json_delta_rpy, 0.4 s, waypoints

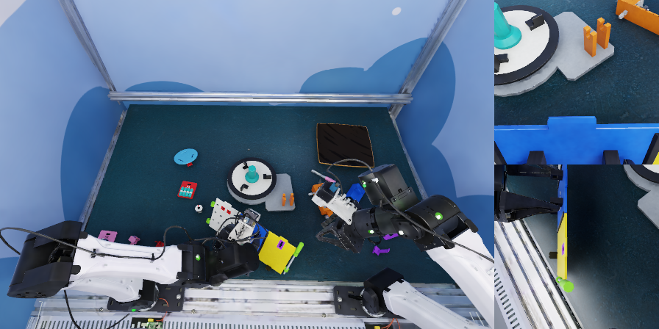R 119 -147 224, 13 60 -79, 83 -50 -24, 31. L 152 31 118, 72 -40 -57, -53 -85 -6, 50. Camera -123 27 847, 57 2 -82, 2 -100 0

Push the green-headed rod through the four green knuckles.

{"right": {"position": {"x": -4.9, "y": 0.7, "z": -1.1}, "rotation": {"roll": 0.3, "pitch": 1.2, "yaw": 1.0}}, "left": {"position": {"x": 9.5, "y": -12.1, "z": 25.2}, "rotation": {"roll": -7.0, "pitch": -6.6, "yaw": 1.8}, "grip": 0.36}}
